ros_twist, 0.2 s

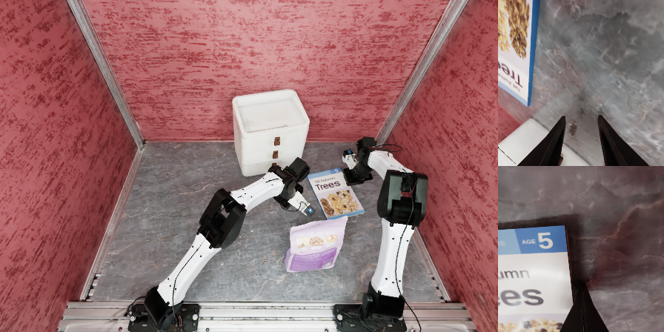R 500 -381 14, 22 -2 -97, 18 -98 7, 0. L 407 -113 30, 26 -27 -93, -63 68 -38, 49. Camera -123 60 879, 64 -1 -77, 0 -100 1

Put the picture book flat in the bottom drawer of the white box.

right_twist: {linear: {x: -0.003, y: 0.064, z: 0.001}, angular: {x: -0.01, y: 0.06, z: 0.21}}
right_gripper: {position: 0.000}
left_twist: {linear: {x: 0.003, y: -0.002, z: -0.021}, angular: {x: 0.00, y: -0.01, z: 0.02}}
left_gripper: {position: 0.050}
